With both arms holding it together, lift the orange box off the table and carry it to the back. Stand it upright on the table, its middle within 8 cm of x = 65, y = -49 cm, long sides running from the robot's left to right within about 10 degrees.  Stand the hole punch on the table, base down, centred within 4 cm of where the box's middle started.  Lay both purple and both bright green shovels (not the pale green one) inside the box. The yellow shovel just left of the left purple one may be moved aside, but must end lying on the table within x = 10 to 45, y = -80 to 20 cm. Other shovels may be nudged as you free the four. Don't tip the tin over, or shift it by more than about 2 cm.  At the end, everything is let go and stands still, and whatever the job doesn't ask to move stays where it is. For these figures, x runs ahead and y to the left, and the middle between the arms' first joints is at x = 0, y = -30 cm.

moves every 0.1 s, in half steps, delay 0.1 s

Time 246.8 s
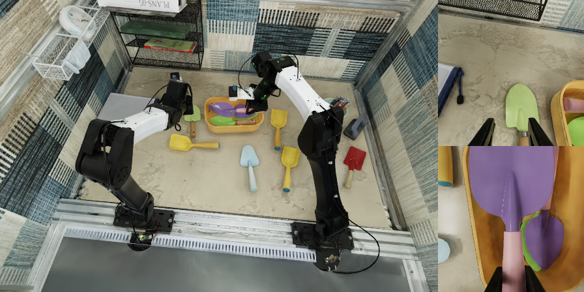C560 R533688397466594506500494600022 L468682405501563578600493505035

R496498504
hold
hold
hold
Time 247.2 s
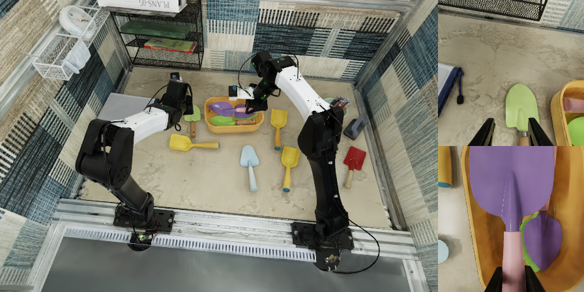C560 R532688398465594507500493600022 L468682405501563578600493505035

R500506500498500496490
R500514500493498491490
R502538496488498483490
R507564487483498474490
R516580478481498472490
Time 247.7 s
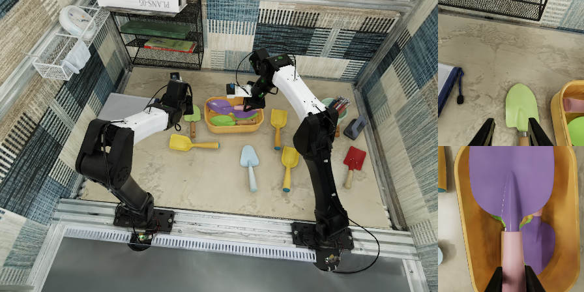C560 R530689400466594507499493600022 L468682405501563578600493505035

R520580480481500476490
R522566485486502481490
R523558491490502487490
R521552492495502489490
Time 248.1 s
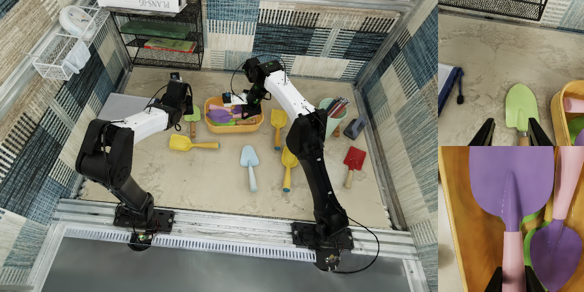C560 R530699398473596499497500600022 L468682405501563578600493505035

R520548496497502490490
R518526498499502492490
R516502500501502494490
R514492502504502496490
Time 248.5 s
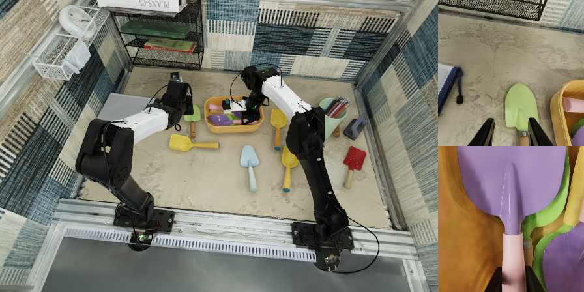C560 R531707397475597496497504600023 L468682405501563578600493504035

R516492502503502494490
R516492500501502494490
R518490498501502494490
R516490498
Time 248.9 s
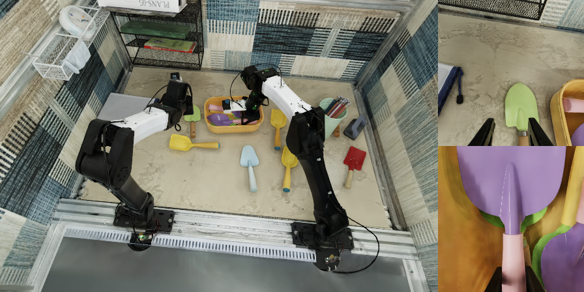C560 R531707398475597497497503600023 L468683404501563578600493504035

R512490499
R506488499
R504488498
R502490498
